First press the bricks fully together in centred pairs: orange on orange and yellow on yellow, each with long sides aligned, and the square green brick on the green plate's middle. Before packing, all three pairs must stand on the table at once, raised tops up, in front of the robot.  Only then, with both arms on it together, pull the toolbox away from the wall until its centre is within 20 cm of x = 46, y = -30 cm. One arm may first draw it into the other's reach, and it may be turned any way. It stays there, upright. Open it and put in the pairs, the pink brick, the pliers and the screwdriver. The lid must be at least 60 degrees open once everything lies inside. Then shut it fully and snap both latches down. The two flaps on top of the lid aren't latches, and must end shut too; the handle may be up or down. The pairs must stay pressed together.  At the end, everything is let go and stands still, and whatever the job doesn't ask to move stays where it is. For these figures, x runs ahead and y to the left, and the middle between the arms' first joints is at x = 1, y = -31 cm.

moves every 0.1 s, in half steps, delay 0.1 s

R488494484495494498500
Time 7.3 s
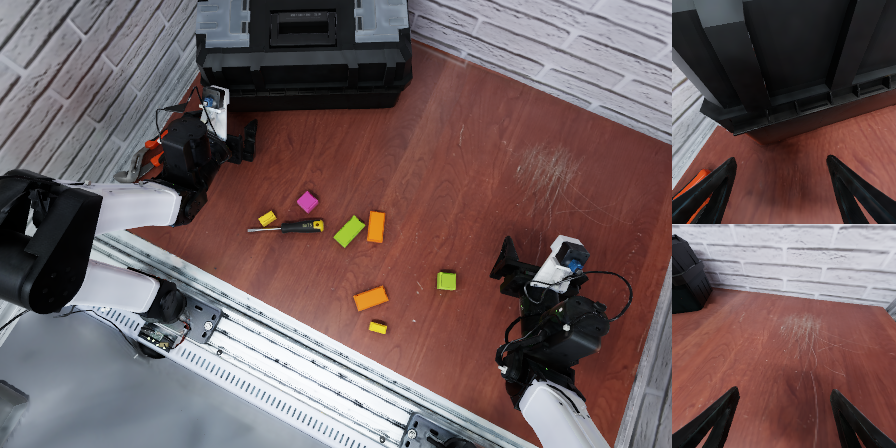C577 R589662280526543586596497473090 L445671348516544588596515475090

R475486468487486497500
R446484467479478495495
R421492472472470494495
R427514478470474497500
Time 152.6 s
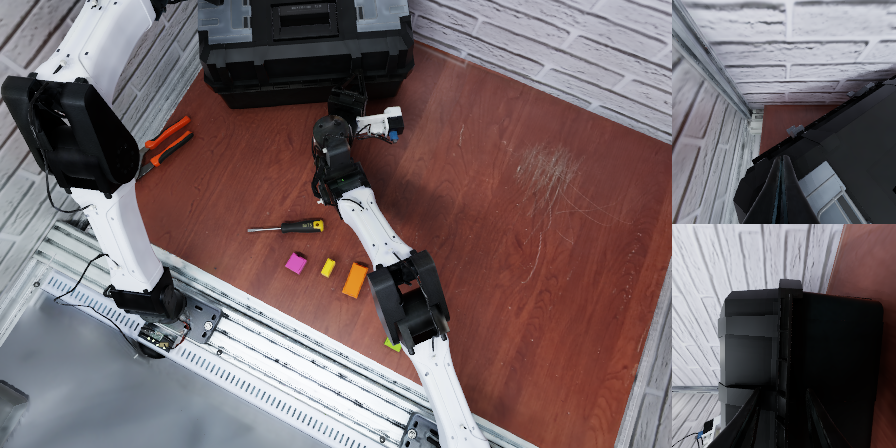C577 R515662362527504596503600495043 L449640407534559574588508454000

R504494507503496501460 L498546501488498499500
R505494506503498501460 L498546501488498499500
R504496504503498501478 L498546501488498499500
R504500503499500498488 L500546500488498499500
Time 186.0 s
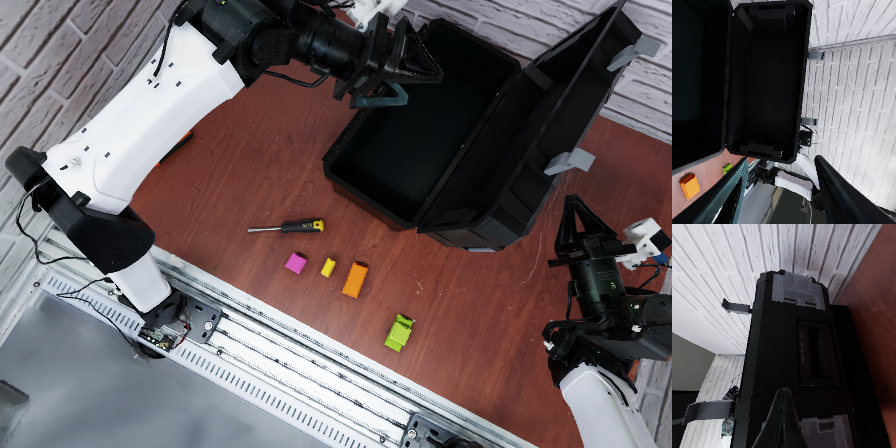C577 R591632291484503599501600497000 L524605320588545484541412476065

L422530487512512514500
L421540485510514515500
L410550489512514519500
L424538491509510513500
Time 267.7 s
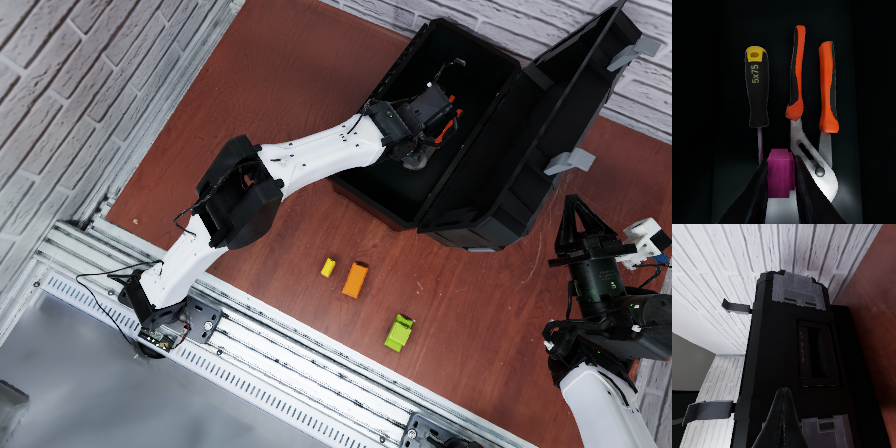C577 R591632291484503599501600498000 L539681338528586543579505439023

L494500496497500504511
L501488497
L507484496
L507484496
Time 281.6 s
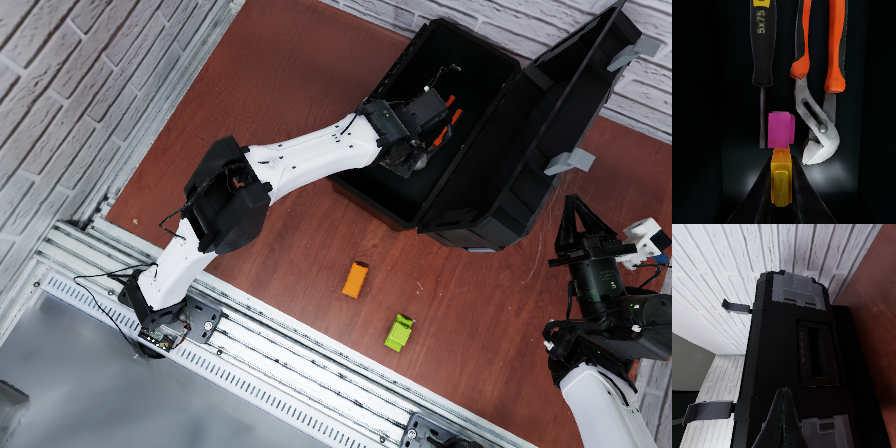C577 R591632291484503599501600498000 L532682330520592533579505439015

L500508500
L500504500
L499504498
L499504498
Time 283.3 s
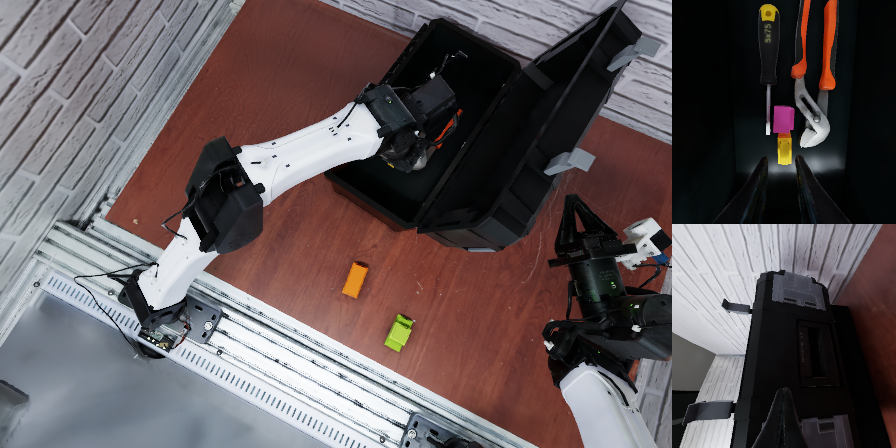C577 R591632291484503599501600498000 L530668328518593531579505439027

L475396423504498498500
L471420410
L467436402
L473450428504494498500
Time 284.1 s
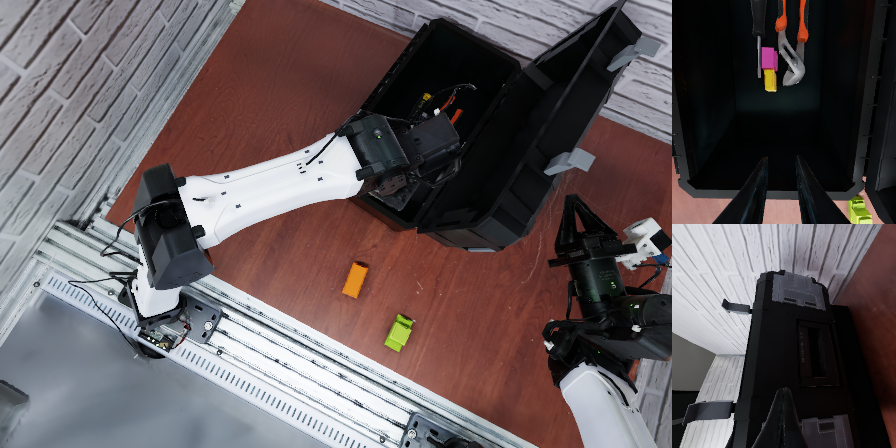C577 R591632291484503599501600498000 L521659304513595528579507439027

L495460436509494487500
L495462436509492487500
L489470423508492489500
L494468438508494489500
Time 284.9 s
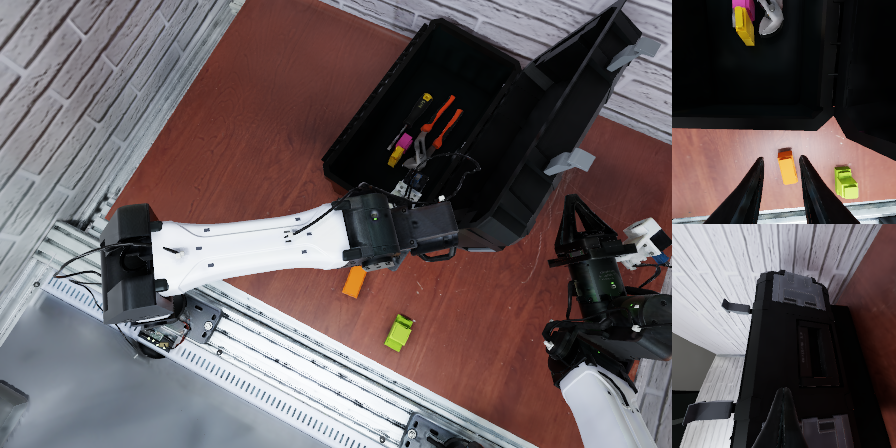C577 R591632291484503599501600498000 L519660280514595529579507440034

L495476436505492491506
L497478435504490494506
L495484422503490496500
L495482436503492496500
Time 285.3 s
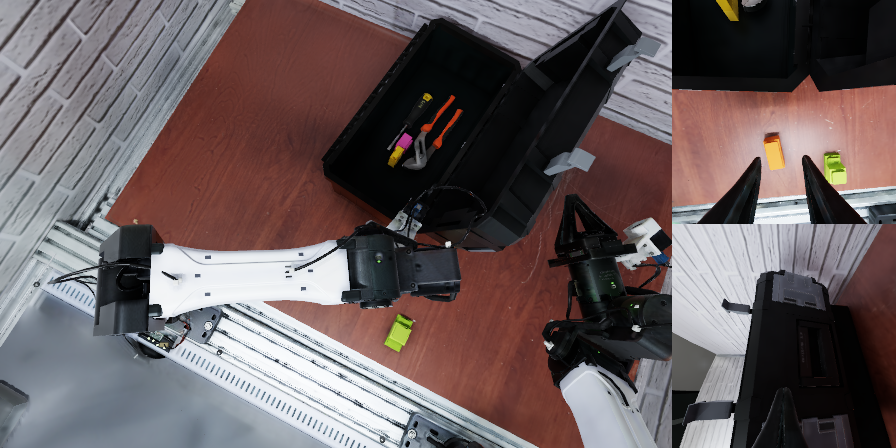C577 R591632291484503599501600498000 L520660268515595528580505441040

L499488436499492498506
L505494437498490501506
L512500425497490504500
L509502437497492504500
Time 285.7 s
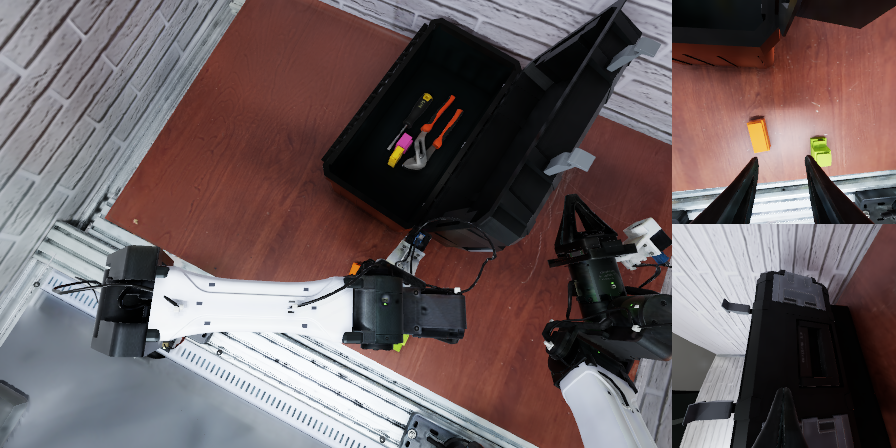C577 R591632291484503599501600498000 L521661258515595527582503442046

L511506432495492507505
L513506436491490509505
L520506432490490507500
L511508437490492507500
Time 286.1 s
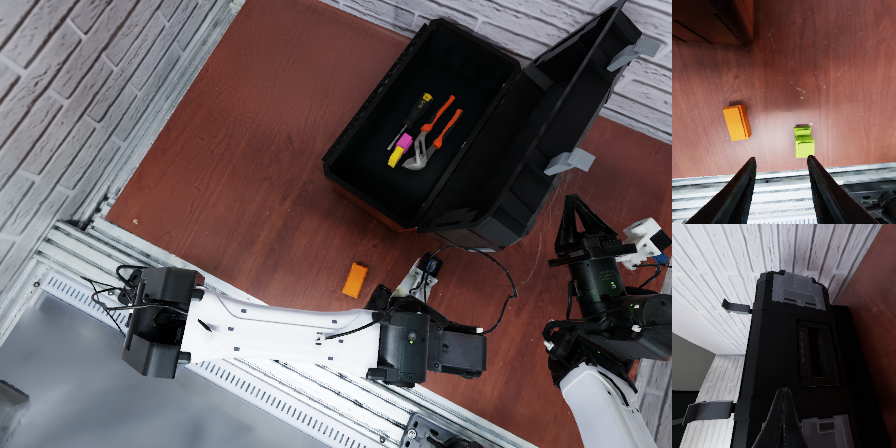C577 R591632291484503599501600498000 L526664248512596523583503445050

L500514446491494509500
L497516463493496508500
L497516475496496506500
L496514479497498504500
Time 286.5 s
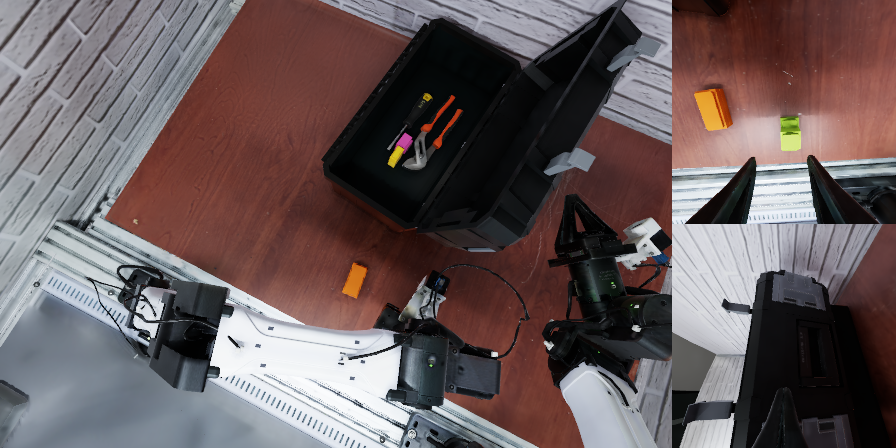C577 R591632291484503599501600498000 L527668242508598520584504446050

L500508478
L502508477498498501500
L503510479
L503512479498500501500
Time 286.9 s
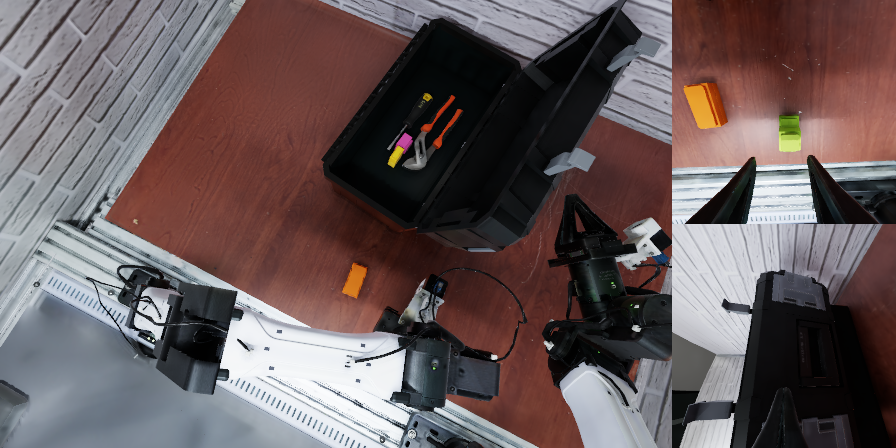C577 R591632291484503599501600498000 L527671240506598519585505447050

L505506479
L505498482
L504496485
L500496487
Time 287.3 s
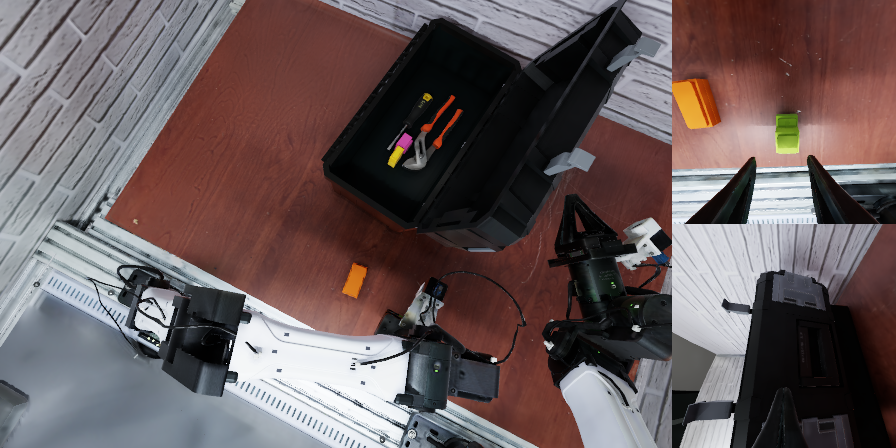C577 R591632291484503599501600498000 L528672239507598518585504447050

L501494488
L499494489
L499494489
L499494489
L499494494
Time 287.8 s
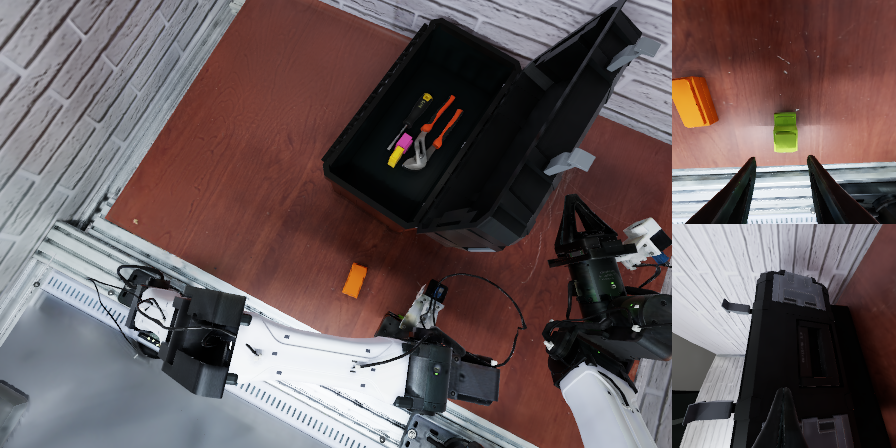C577 R591632291484503599501600498000 L528672238507598518584503446050

L497496499
L496498504
L496500504
L497500504
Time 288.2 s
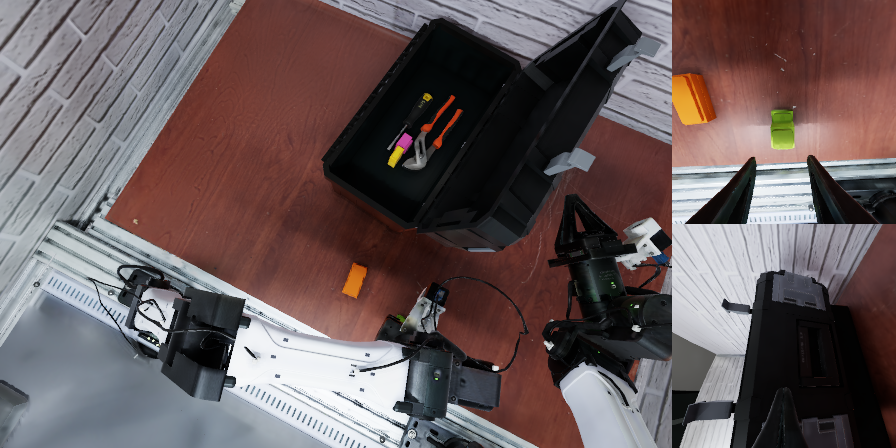C577 R591632291484503599501600498000 L528672237507598518584503446050

hold
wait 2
L504528507500498500500
L509556513
L509570513500496500500
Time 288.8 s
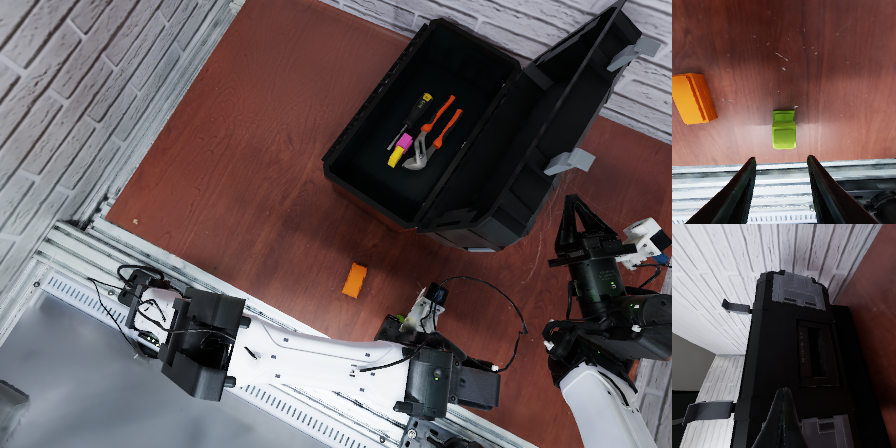C577 R591632291484503599501600498000 L528673237507598518584503446050

L507576510
L510564511
L512552510
L511542508
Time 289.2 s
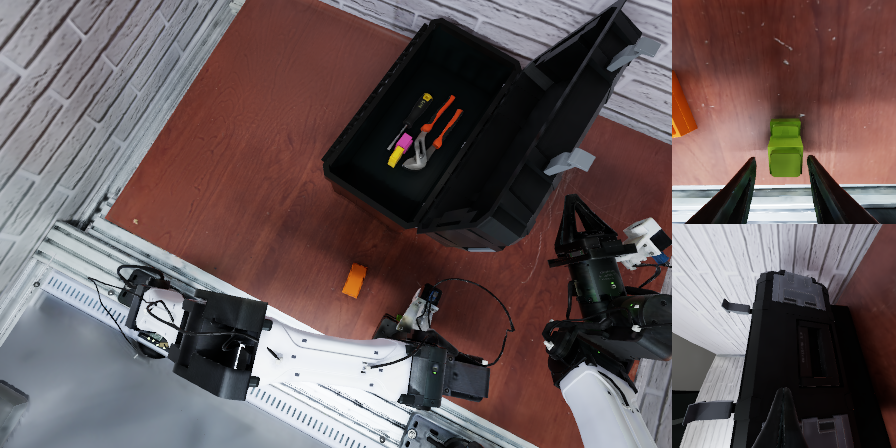C577 R591632291484503599501600498000 L528684238505598518585505447050

L509538509
L506528508
L504520509
L502514508500500500460
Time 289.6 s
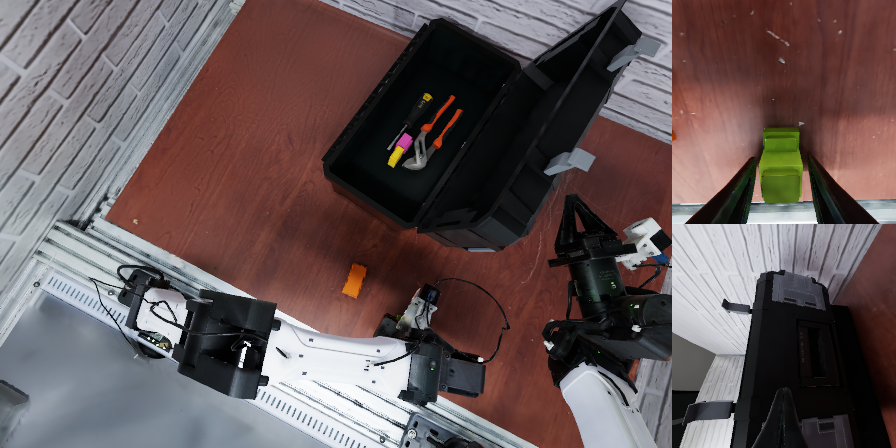C577 R591632291484503599501600498000 L529687238507598518585504447050

L500512509500500500460
L498512510500500500467
L498512510500500500470
L497512508501500502470
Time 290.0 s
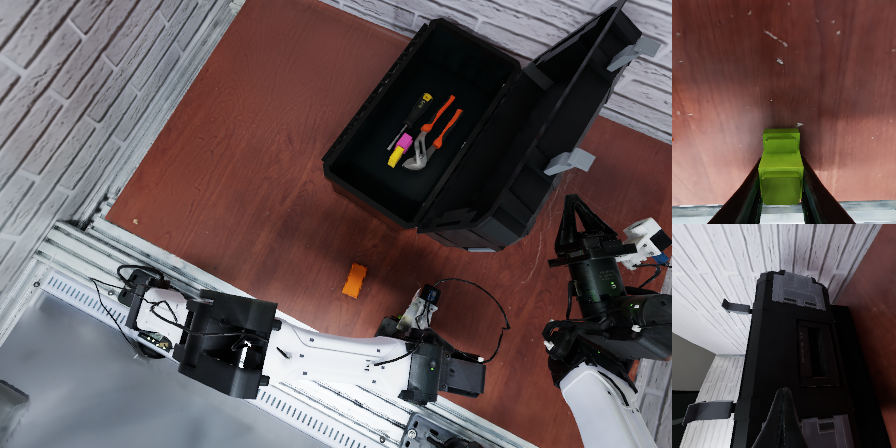C577 R591632291484503599501600498000 L529687238507598518585504447031

L495512509499500503470
L495496509
L495482509
L497456508
L499432507
L501422502
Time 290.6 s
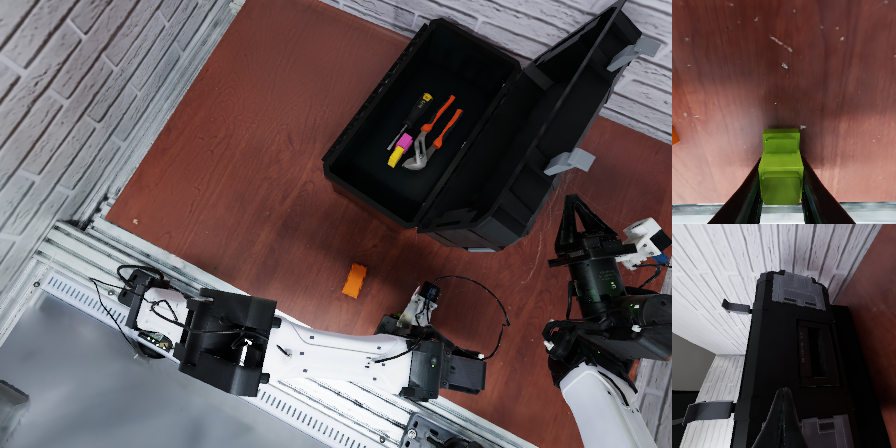C577 R591632291484503599501600498000 L529685239506598518585505448031

L497422499
L491440500
L491452500
L495460498
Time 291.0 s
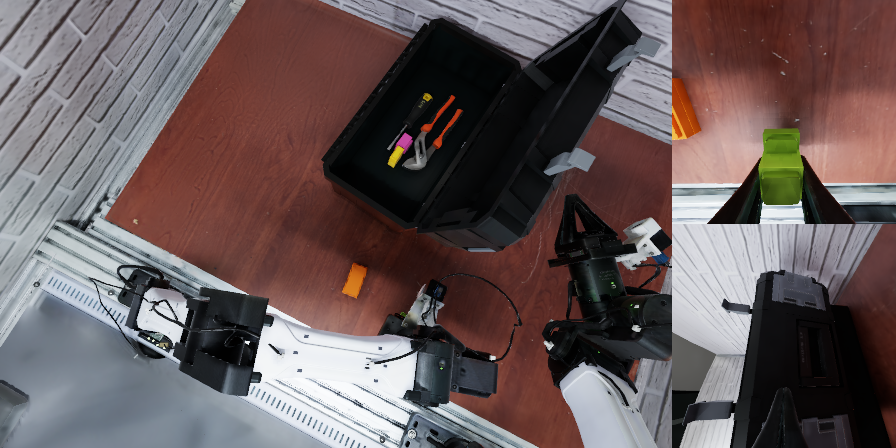C577 R591632291484503599501600498000 L529680239504598518585506448031

L499460498
L503462496499502494490
L503462496499502494490
L505464497498502492490
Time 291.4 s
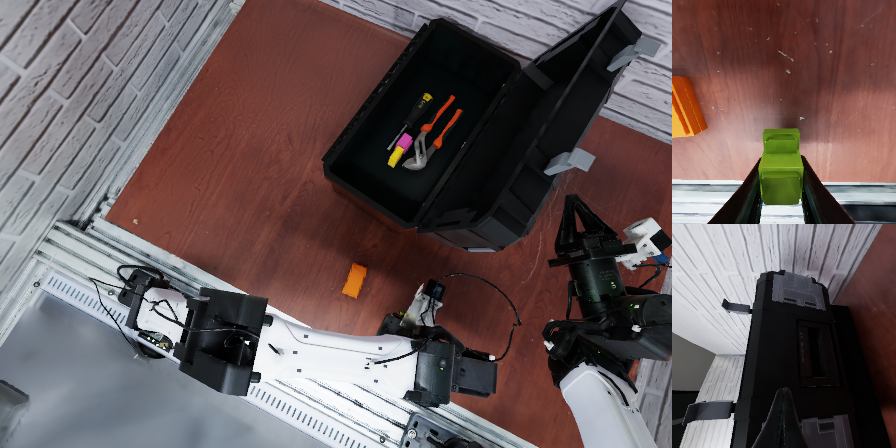C577 R591632291484503599501600498000 L528679239503598519585507448031

L505470497499502494490
L503482496
L501496497
L497506499
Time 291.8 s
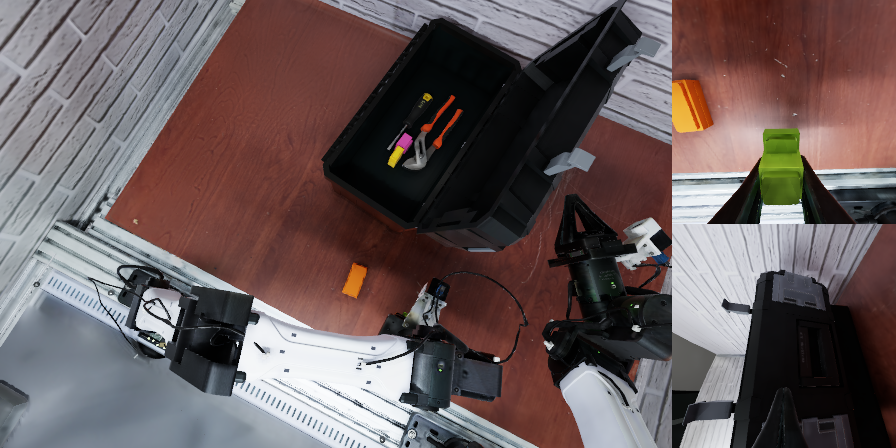C577 R591632291484503599501600498000 L529674239507598518585503448031

L497508499
L498508501
L498508501
L498506501
L498506501
L498506501
L498506501
L500506500
L498506501
L498506501
L500506500
L500506500
L500506500
L500506500
L495478507504500498490
L489450514507500496490
L467424545511504495490
L448398575515506490490
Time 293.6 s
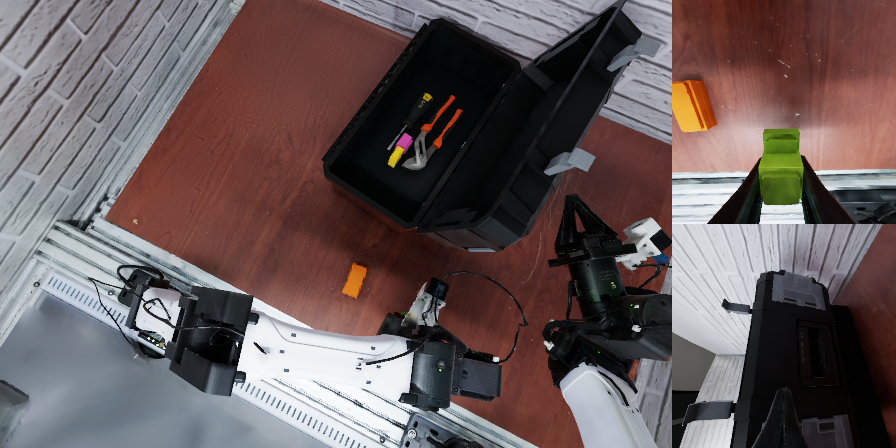C577 R591632291484503599501600498000 L528673240505598520585506447031

L445396592513508487490
L458410601512506488490
L469436596511506490490
L482464567509506496490
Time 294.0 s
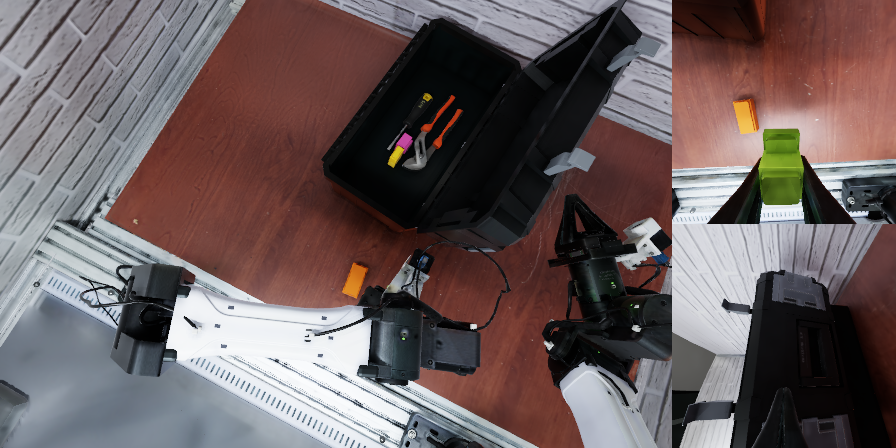C577 R591632291484503599501600498000 L519659255511596524584505446031

L487468564506508495490
L494460570504508494490
L493450586503508492490
L496452569503506492490
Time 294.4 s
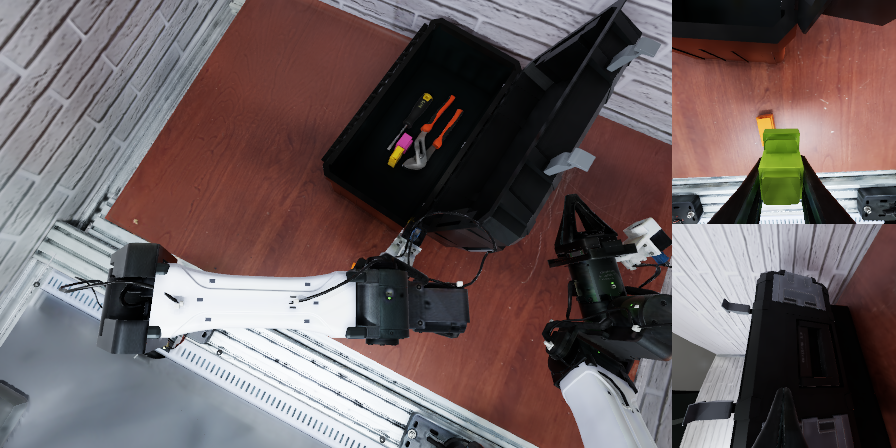C577 R591632291484503599501600498000 L517658266509596526583508444031

L502452566502508490490
L508452565500508491490
L514448578499508489490
L515450566499506489490
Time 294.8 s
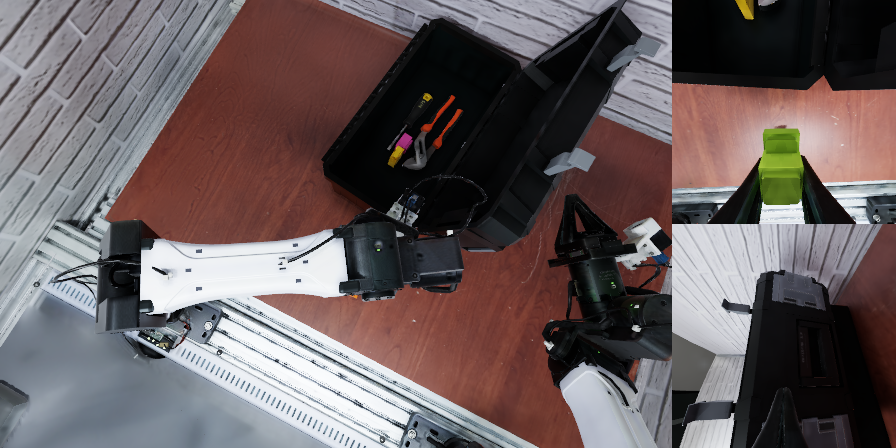C577 R591632291484503599501600498000 L516654277510596527582507443031

L515460566500506491490
L516472564498508496490
L521474574496506497490
L520484564
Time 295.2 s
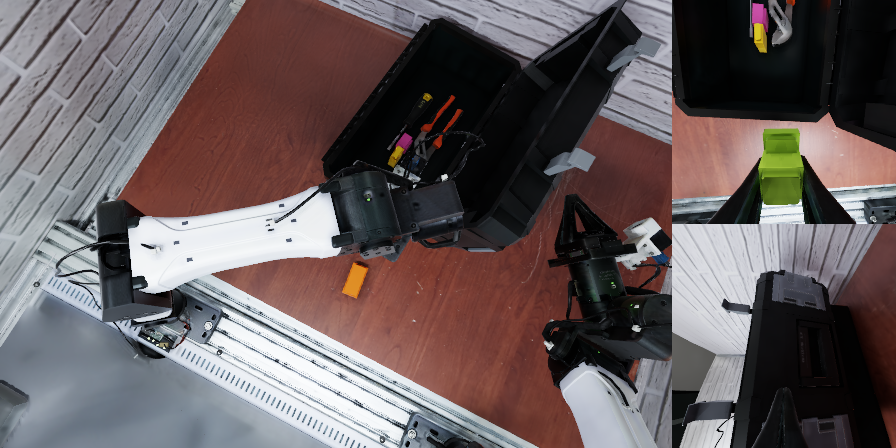C577 R591632291484503599501600498000 L518648289513595527581505442031

L514494564497506499490
L514498564496508502490
L520498577496508500490
L517496565496504497490
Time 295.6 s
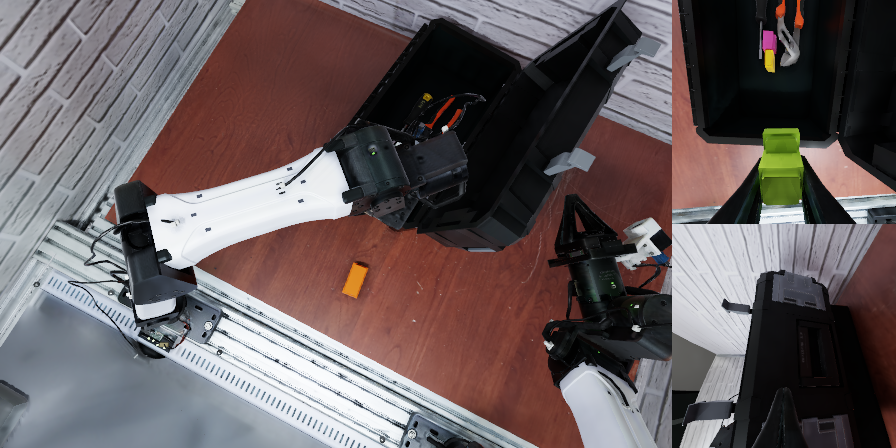C577 R591632291484503599501600498000 L520648301512596527581506442031

L509510563496506500490
L507522559494508501490
L515532571495508498490
L511528559495506498490
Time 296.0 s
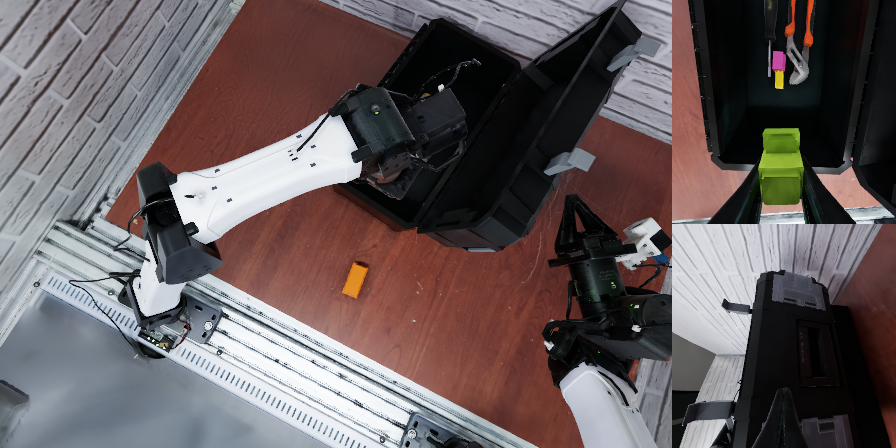C577 R591632291484503599501600498000 L520652311511596525580507441031

L511540544496506497490
L516550532496506493490
L518568531496506493490
L516558528496504493490
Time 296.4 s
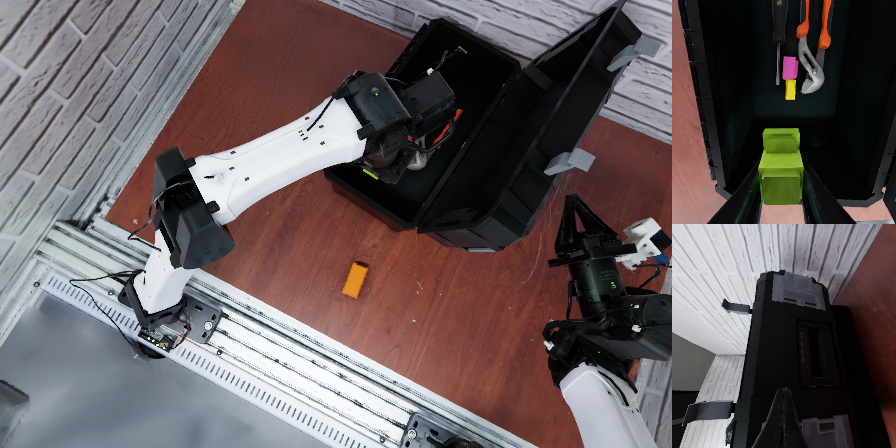C577 R591632291484503599501600498000 L519660317508597522579507439031

L518564527496502493490
L521568519495502494490
L519576511494502496490
L516572510494500496490
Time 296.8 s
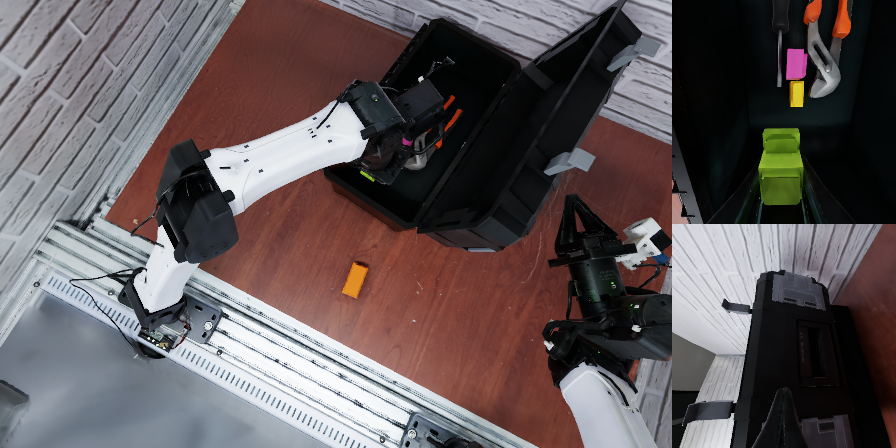C577 R591632291484503599501600498000 L519671319507598520578507438031

L513560509496500496490
L514546511496500493490
L516536510496500493490
L514534511497498495490
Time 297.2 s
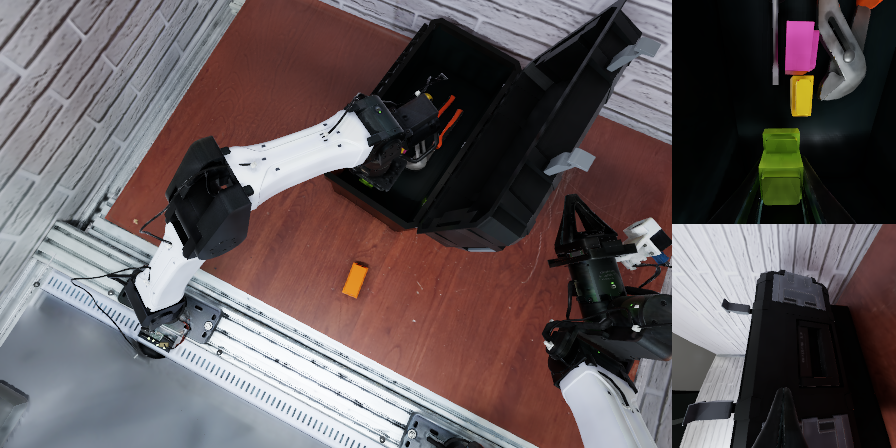C577 R591632291484503599501600498000 L519679319506598518578506438031

L512530507
L510528506
L508528507
L508528507496498496490
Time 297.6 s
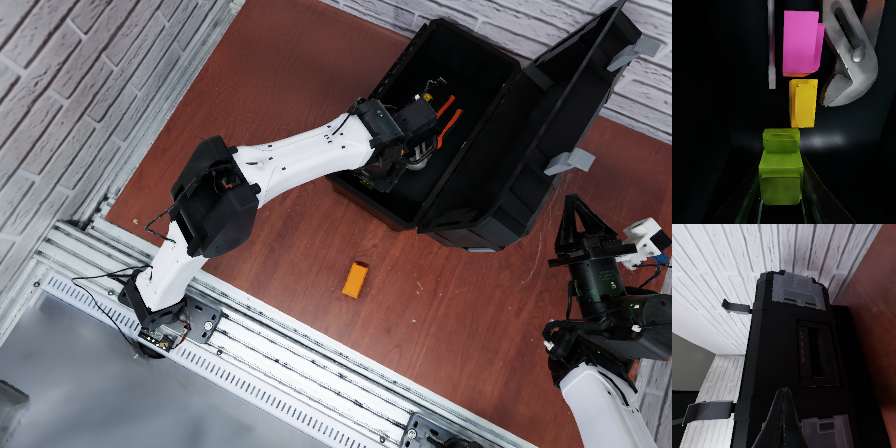C577 R591632291484503599501600498000 L520682319506598517578506438031

L508528507
L507524505
L507518505
L509512505
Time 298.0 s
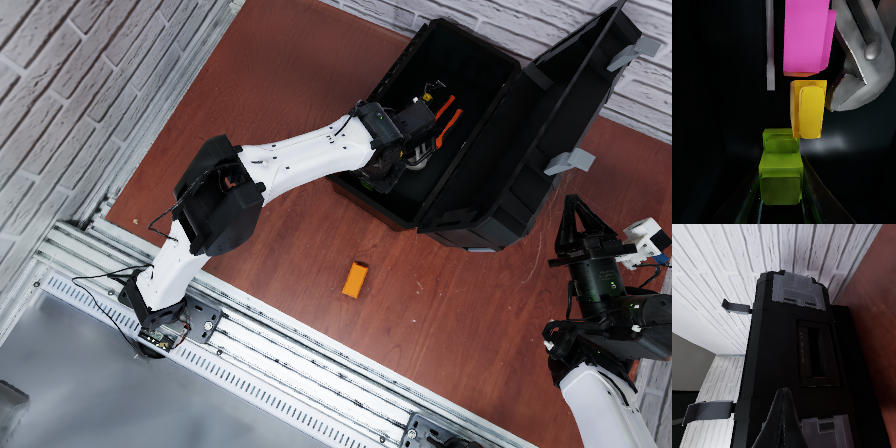C577 R591632291484503599501600498000 L520684319506598516578506438031

L507510505
L507510505
L506510504
L504510504
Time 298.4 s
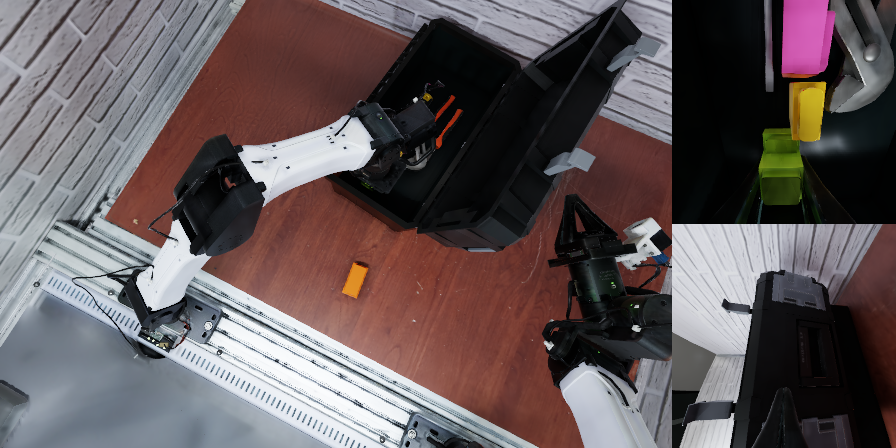C577 R591632291484503599501600498000 L520685320507598516578504438031

L504506503
hold
hold
hold
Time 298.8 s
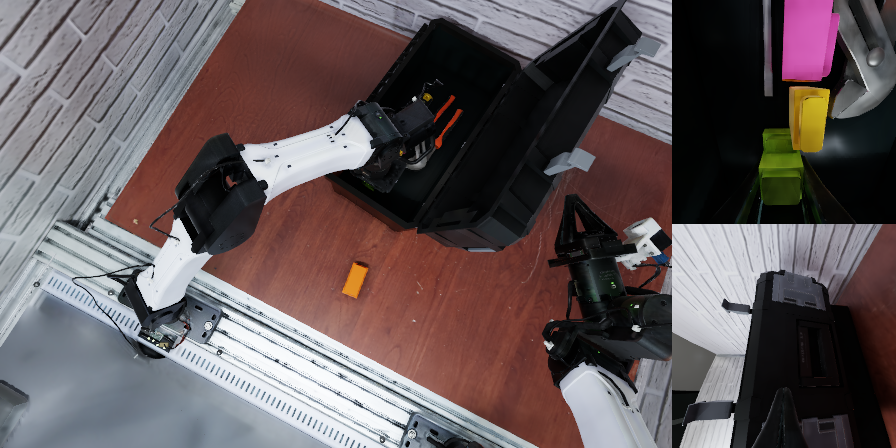C577 R591632291484503599501600498000 L521686320508598515579503438031

hold
L500500500500500500514
L500500500500500500513
L500500500500500500512
hold
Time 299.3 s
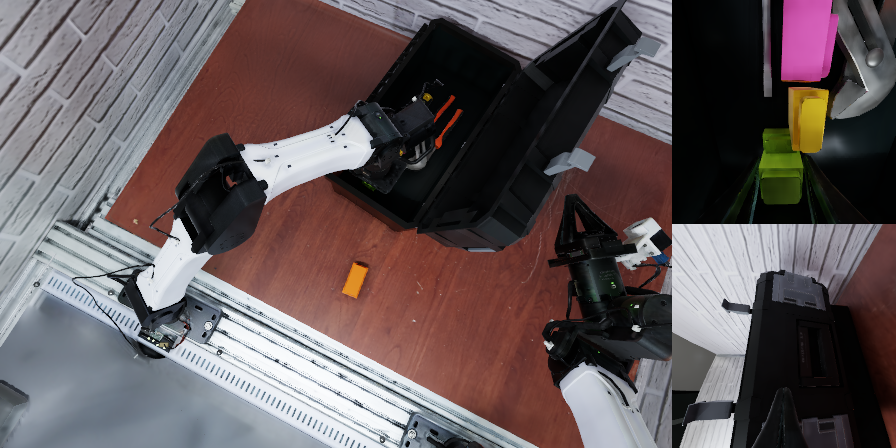C577 R591632291484503599501600498000 L521686320508598515579503438043

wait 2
L499474498
L499446498
L500402496502498499500
L504364494505496497500
L497344481505494497500
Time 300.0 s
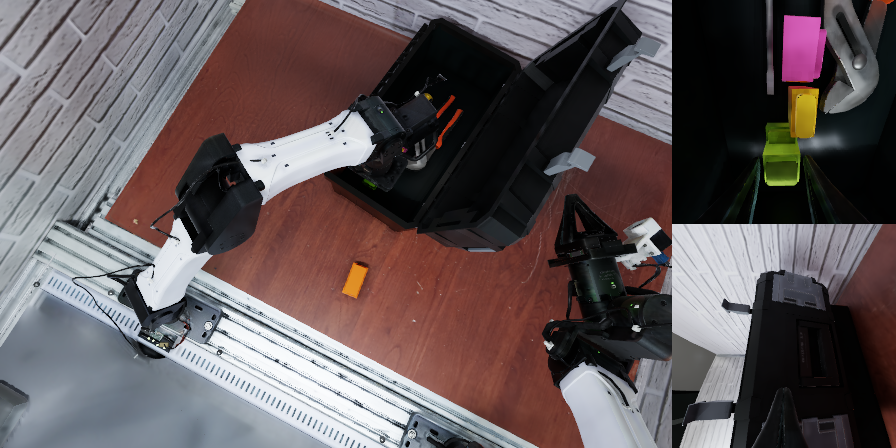C577 R591632291484503599501600498000 L522678321508598516579503439043

L485338465506492499500
L465364444504490500500
L456386419505492502500
L452406412504492500500
